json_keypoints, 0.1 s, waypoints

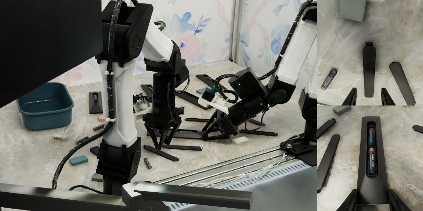R 180 -59 14, 46 64 -62, 81 -58 0, 43. L 147 106 40, 0 0 -100, 41 -91 0, 31. Camera -829 658 639, 80 -44 -40, -48 -88 1
{"right": {"points": [124.8, -136.2, 87.9, 153.7, -40.8, 14.0, 205.4, -77.7, 13.9]}, "left": {"points": [146.8, 106.1, 159.5, 157.8, 83.3, 39.5, 137.0, 129.5, 39.6]}}

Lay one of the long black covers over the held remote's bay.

{"right": {"points": [125.0, -135.9, 88.1, 158.1, -43.5, 14.2, 201.0, -74.0, 14.0]}, "left": {"points": [144.0, 105.9, 143.6, 156.0, 82.7, 23.6, 134.4, 129.3, 23.5]}}
